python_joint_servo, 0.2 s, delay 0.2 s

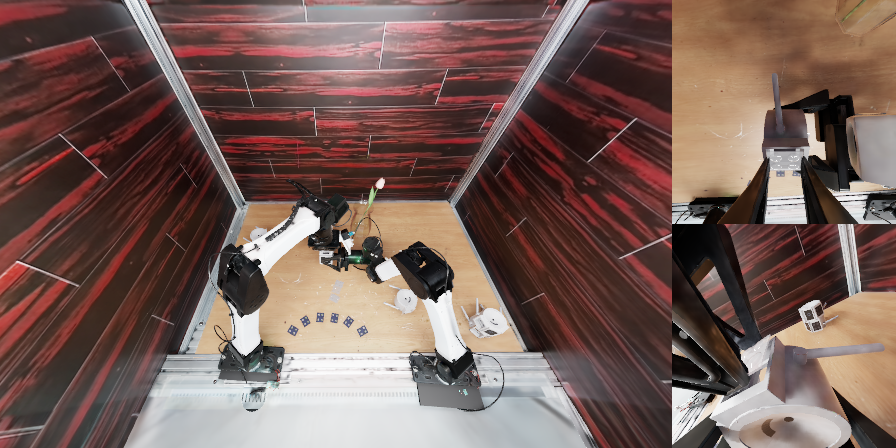R joints 34 132 61 71 -56 28, 335 91 105, -1 100 -1, 88 0 -47, 72. L joints -35 111 106 -77 -4 -35, 333 89 166, 15 -1 -99, 0 -100 1, 32. Camera -58 26 795, 63 4 -78, 5 -100 -1
right.servo_j([0.585, 2.301, 1.063, 1.239, -0.985, 0.491])
right.gripper.move(0.072)
left.servo_j([-0.612, 1.945, 1.841, -1.337, -0.073, -0.607])
left.gripper.move(0.032)

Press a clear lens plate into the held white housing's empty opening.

right.servo_j([0.585, 2.298, 1.063, 1.239, -0.985, 0.491])
right.gripper.move(0.031)
left.servo_j([-0.612, 1.944, 1.841, -1.337, -0.073, -0.607])
left.gripper.move(0.047)
